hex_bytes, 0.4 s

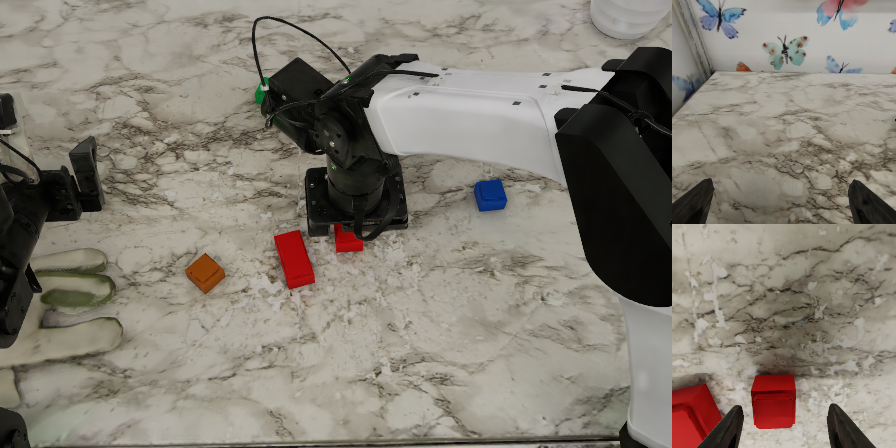R 24 659 400, 2 99 15, 100 -3 8, 62. L -322 594 456, -4 28 96, 100 0 4, 91. Camera 697, 0 86 52, 100 0 0

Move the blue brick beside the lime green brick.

8B0AA57FA8228087CF507800800800800800800000
